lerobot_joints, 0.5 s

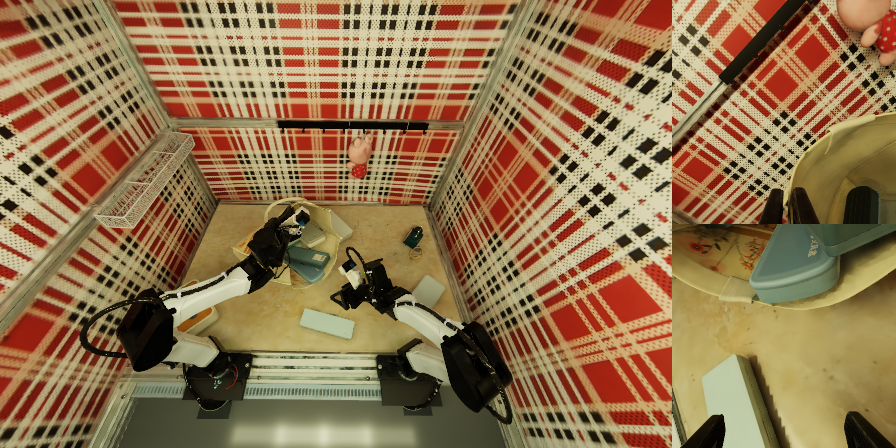R joints 29 68 27 -5 -34 4, 216 -83 100, 24 76 -60, 68 -57 -46, 66. L joints -40 83 53 35 -33 48, 397 86 338, 99 -14 7, -5 -71 -71, 5. Camera -121 -65 895, 64 0 -77, 1 -100 1
{"right_j1.pos": 28.9, "right_j2.pos": 67.8, "right_j3.pos": 27.0, "right_j4.pos": -5.1, "right_j5.pos": -33.9, "right_j6.pos": 4.1, "right_grip.pos": 75, "left_j1.pos": -40.4, "left_j2.pos": 82.7, "left_j3.pos": 53.0, "left_j4.pos": 35.3, "left_j5.pos": -33.4, "left_j6.pos": 48.3, "left_grip.pos": 5}

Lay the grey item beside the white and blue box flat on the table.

{"right_j1.pos": 39.2, "right_j2.pos": 66.0, "right_j3.pos": 23.1, "right_j4.pos": 21.4, "right_j5.pos": -12.0, "right_j6.pos": 1.2, "right_grip.pos": 76, "left_j1.pos": -40.9, "left_j2.pos": 82.9, "left_j3.pos": 52.6, "left_j4.pos": 34.7, "left_j5.pos": -32.4, "left_j6.pos": 47.9, "left_grip.pos": 0}
